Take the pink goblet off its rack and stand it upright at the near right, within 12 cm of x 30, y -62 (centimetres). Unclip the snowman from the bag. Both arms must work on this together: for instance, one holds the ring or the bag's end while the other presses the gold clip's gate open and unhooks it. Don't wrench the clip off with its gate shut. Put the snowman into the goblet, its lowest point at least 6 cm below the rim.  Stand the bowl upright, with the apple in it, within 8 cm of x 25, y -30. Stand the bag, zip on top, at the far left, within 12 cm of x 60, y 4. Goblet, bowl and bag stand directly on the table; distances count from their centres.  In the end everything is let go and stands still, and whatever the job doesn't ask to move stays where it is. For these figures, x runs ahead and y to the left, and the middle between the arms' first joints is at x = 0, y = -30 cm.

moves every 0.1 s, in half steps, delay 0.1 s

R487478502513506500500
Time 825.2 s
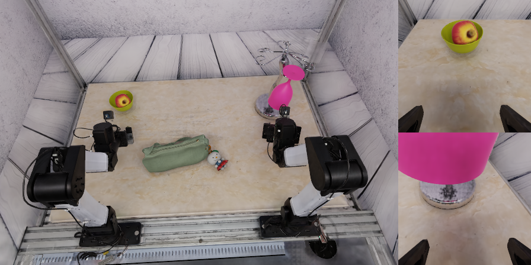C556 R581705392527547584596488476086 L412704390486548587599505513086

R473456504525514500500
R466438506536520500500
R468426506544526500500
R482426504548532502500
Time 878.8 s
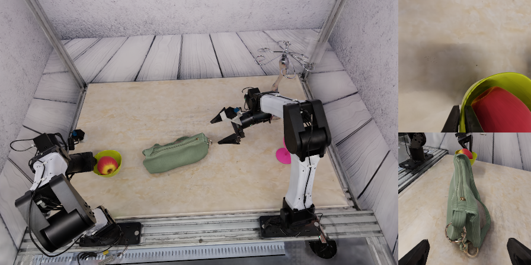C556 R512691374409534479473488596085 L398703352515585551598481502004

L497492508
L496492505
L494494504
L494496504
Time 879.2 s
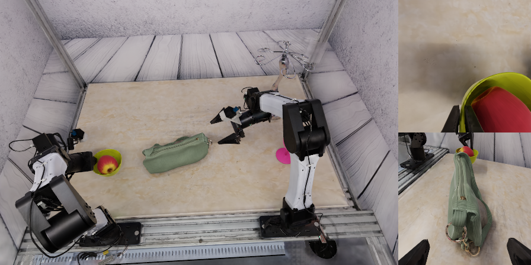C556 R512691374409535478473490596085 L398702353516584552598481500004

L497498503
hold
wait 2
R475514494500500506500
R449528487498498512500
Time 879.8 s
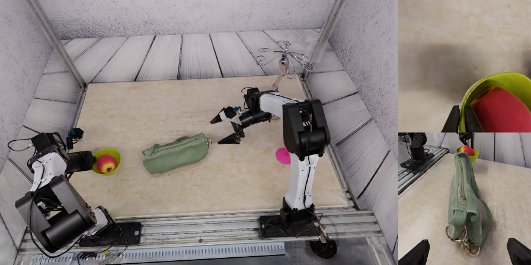C556 R512691374409535478473490596085 L397702353516583553598481500004

R448528486497498514500
R436520489498498518500
R433516498499500523500
R428516495497500527500
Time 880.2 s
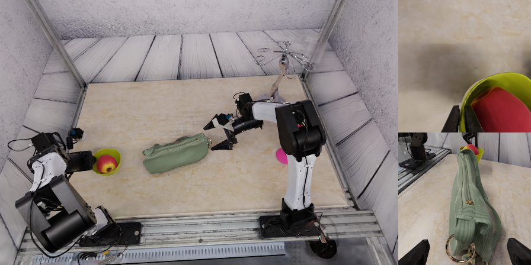C556 R504698371409532476471490595085 L397702353516583553598481500004

R424514493497500527500
R437502500499502523500
R449488508502502518500
R468476512506502515460
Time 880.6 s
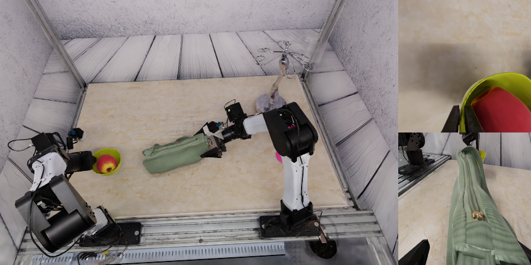C556 R494704367407525475472493596085 L397702353516584553598481500004

R482476511506500513460
R492484504503500510460
R494488498502498507460
R497488497502498507460
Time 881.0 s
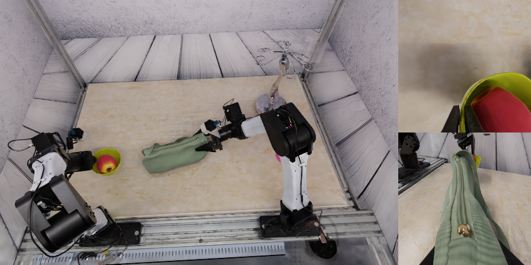C556 R492703369406523477474491596049 L397702353516584553598481500004

R497488497502498507460
R497488497502496507460
R497488497503496505490
R497490497503496505490
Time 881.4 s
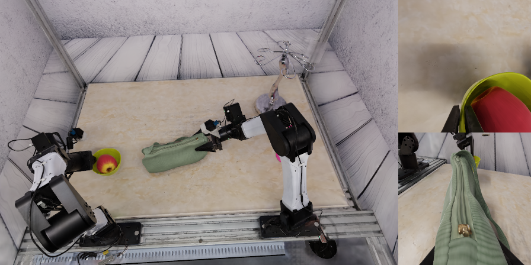C556 R492702369405522477475491596049 L397702353516583553598481500004

R497490497
R499492497
R500482500
R500472500
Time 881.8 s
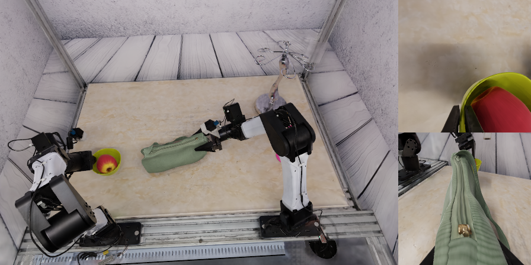C556 R491702369405520476473489596049 L397702353516583553598481500004

R495452509
R489430520
R489430520
R493442515
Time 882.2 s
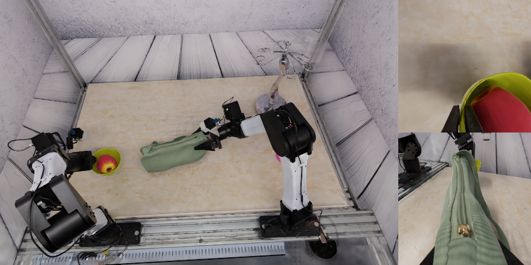C556 R490699370405520475473491596049 L397702353516583553598481500004

R499464504
R502478501
R499478502
R499476502
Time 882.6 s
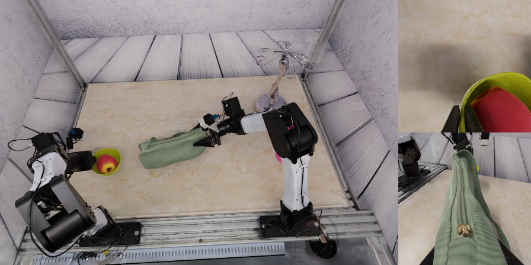C556 R490696371405520475473491596049 L397702353516584553598481500004

R499476504
R499478504
R498488506
R499498504
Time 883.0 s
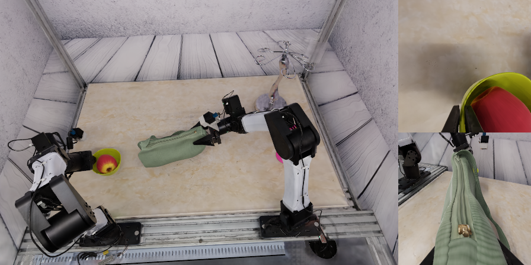C556 R490693371405520475473489596049 L397702353516584553598481500004

R499504502
R502506501
R499506502
R499504502
R499504502
R499504502
R499504502
R499504502
R499504502
R499504502
R501504503
R500504500
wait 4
R480504523498508499490
R458506543498514499490
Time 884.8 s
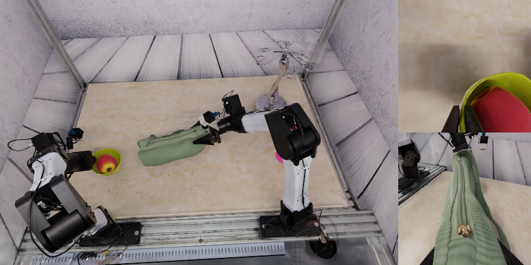C556 R489692372405520476474489596049 L397702353516584553598482500004

R445508557500520500490
R436508569500524500490
R435502579500530500490
R438496583502532501490
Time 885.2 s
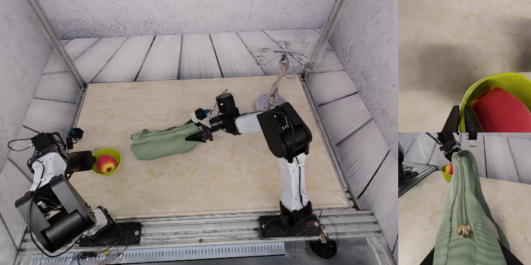C556 R481694377404521482480491598049 L397702353516584553598482500004

R436494582502536501490
R436494582501538503490
R437496580501540503490
R436496582502542501490
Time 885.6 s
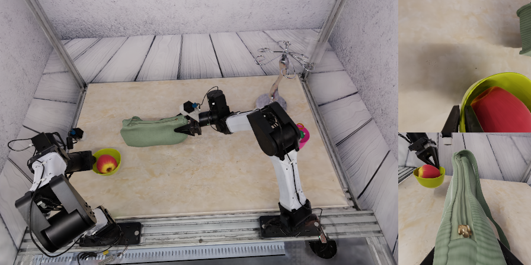C556 R471694387402522496494491599048 L397702353516584553598482500004

R435494586504546501490
R440492583504546501490
R438492583506548502490
R438494583504552501490
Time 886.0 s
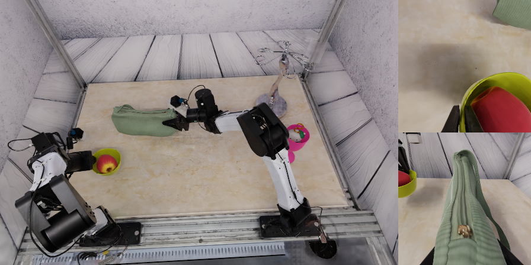C556 R460694396403523512511491599048 L397702353516584553598482500004

R450494574505546504490
R450498574503548503490
R447502575502552501490
R463502566504544501490
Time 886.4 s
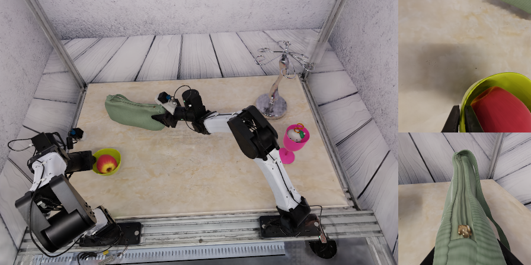C556 R450693404407523530528490595048 L397702353516584553598482500004

R463504559504546501490
R462510557502548501490
R456514561504554501490
R454520554504556501490
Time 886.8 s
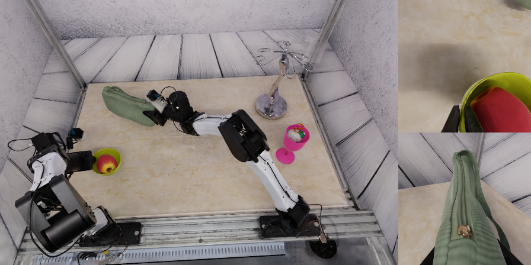C556 R441695410414523546545489589048 L397702353516584553598482500004

R462530542504554501490
R471538541504552501490
R493542538503542503490
R511542535503532503490
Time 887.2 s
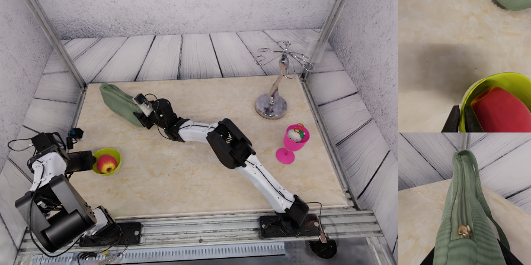C556 R431701412425525561560488579048 L397702353516584553598482500004

R522530535505524504490
R521526530505518504490
R520524528506516502490
R519524525504514501490
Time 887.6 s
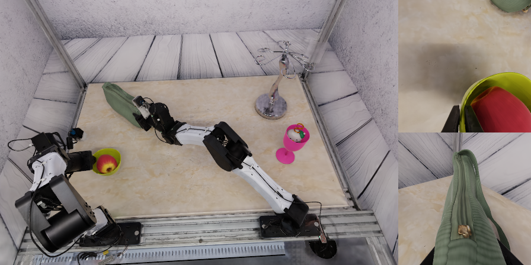C556 R431703413429523566565488575048 L397702353516584553598482500004

R518524523503512499538
R518524523503512499538
R518524523503512499531
R516524522503512499500
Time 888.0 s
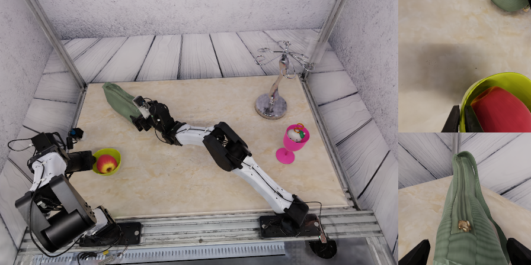C556 R431703414429522567566488574084 L397702353516584553598482500004

R515522518503508499500
R511512512
R506498506
R504494506 L531500502500504500496
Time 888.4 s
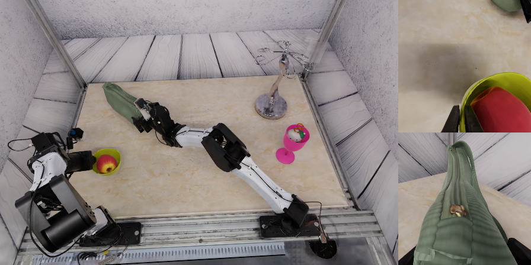C556 R432707415432523569568487572085 L397702353516584553598482500004

R503496503 L559502505500510500496
R503498503 L582502507500514500496
R520488486 L588506502500512500496
R532474467 L584508501498510499496
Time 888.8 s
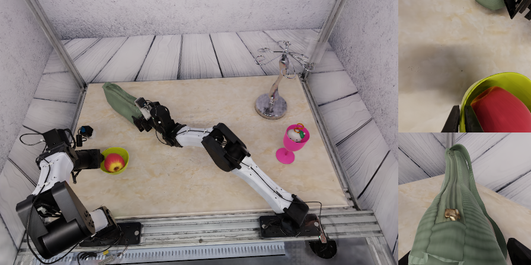C556 R432706415432522570569487571085 L407701355519583552598482493004

R543460453 L580508502498508499496
R541406455500502506500 L577508503500506500496
R534360457504504512500 L577508503500506500496
R532348456502506513500 L577508505501506503496
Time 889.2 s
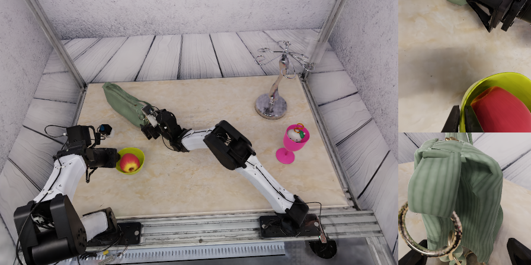C556 R441711409434531569569486571085 L422702356525584548597481483004

R538364464498506512500 L576506507501506503496
R543394466493506508500 L575506509502506501496
R545420467488506504500 L571506509502504501496
R557444488485508501500 L572508512502504501496
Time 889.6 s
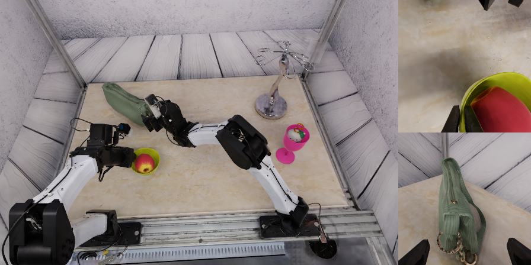C556 R447692406435526572572489569085 L436702356529584546595481474004

R569452509485508499500 L573508514501506503496
R574458523487508500500 L574504519504506501496
R584460533487508500500 L574496525506506500496
R581458530489506501500 L576488530509506499496
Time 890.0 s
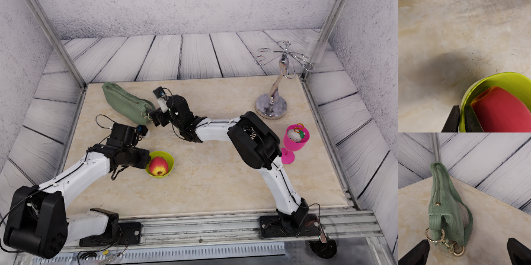C556 R457686409440529574576492564085 L450705355532586540592481466004

R573456521489502502500 L580486531509506499496
R568454517489500502500 L577492528509506499496
R568452517489500502500 L574500525509506499496
R568454519489500502500 L568504523509506499496
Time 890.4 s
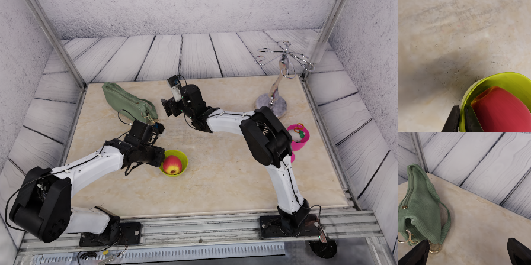C556 R470682417445532577580494560085 L463705357535586538589481459004

R570456517487500502500 L560516522509504499496
R568456519487500502500 L551522524509502499496
R566452518489500502500 L545528522510502497496
R540452505492498504500 L531528521510500497496
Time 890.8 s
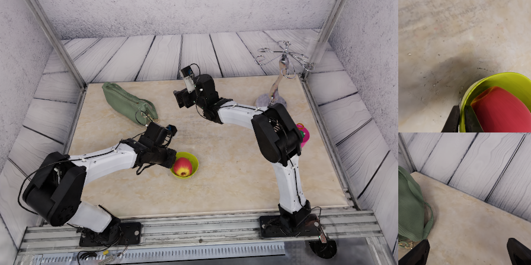C556 R483679423449536578583496556085 L473710358536586535587481455004

R513454492496494505500 L519526519510498497496
R494456481498492506500 L508520515510498497496
R486458478500492506500 L499520508507498498496
R487456481500492506500 L495518503
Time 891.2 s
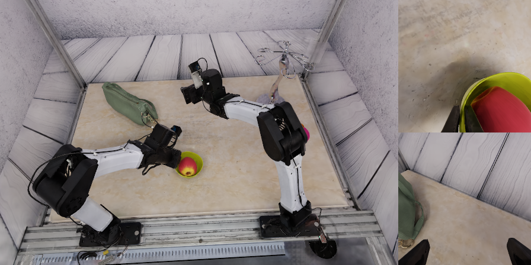C556 R489679426451539578584497555085 L477713361539584538587481454004

R487456481502492507500 L492516499
R489458483502494507500 L491516497501498504516
R489470488503496505500 L489516494500498506516
R492488493 L489516494500498506513
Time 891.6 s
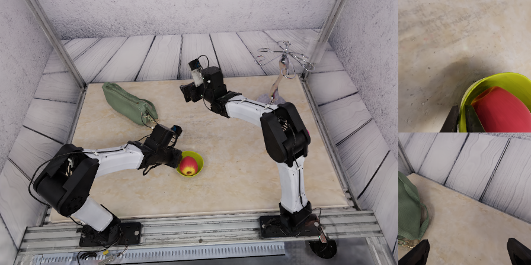C556 R488673425448537577583499556085 L477713361540583539586480454012

R495506496 L489516494
R498514499 L491516495
R502512501 L495510496
R502510501 L498504499
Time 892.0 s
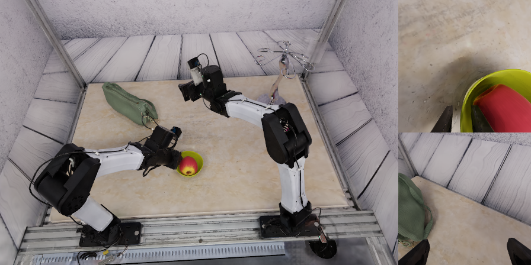C556 R487672424447536576582500557085 L476715360538584539587482455019

R502510501
R502510501 L487474487
R502510501 L476454477
R502510501 L473448474
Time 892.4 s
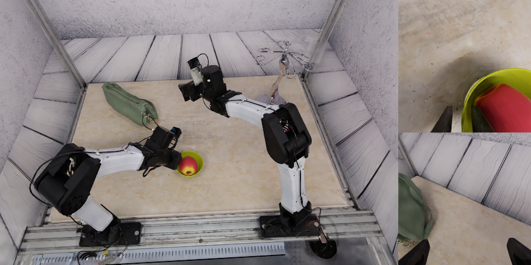C556 R487672424447536576582500557085 L475715360537584539587483455019

R502510501 L471446473
R502510501 L467462472
R500510500 L465470473495502503500
R500508500 L468470476
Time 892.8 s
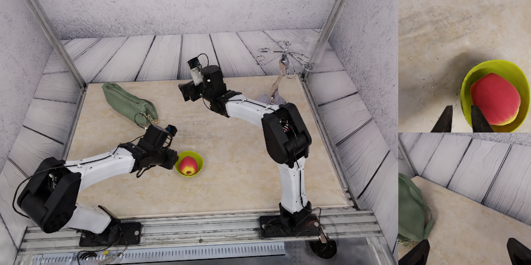C556 R487672424447536576582500557085 L472707357538583541588483455019

R500508500 L474474478
R500508500 L478480478495504503500
R500508500 L481482481495504503500
R499506502 L484480484
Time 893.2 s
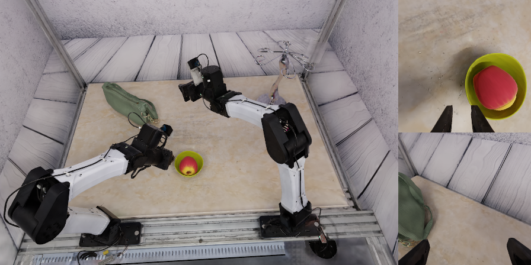C556 R487672424447537576582500557085 L469703355537584541588483455019

R499504502 L486476487
L487472489
L491472495
L495476496
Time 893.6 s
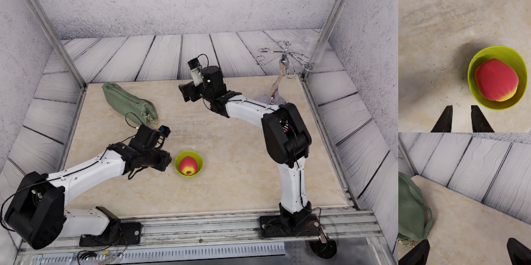C556 R487672424447537576582500557085 L467703353536585539588484456019

L498478499
L499478502
L501476503504502495500
L501476503504502495500
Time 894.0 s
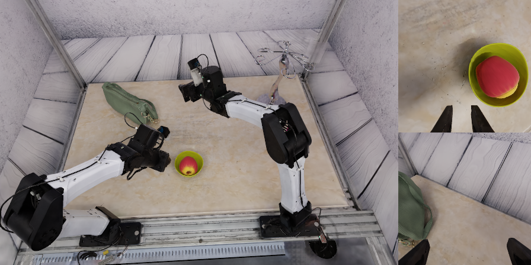C556 R487673424447537576582500557085 L466703352535585538588484456019

L503478503
L503486503
L502496501
hold
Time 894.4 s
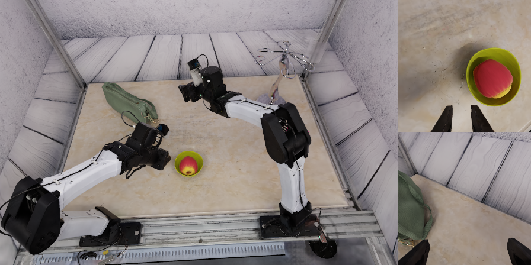C556 R487673424447537576582500557085 L467700353537584540587483455019

hold
hold
hold
hold
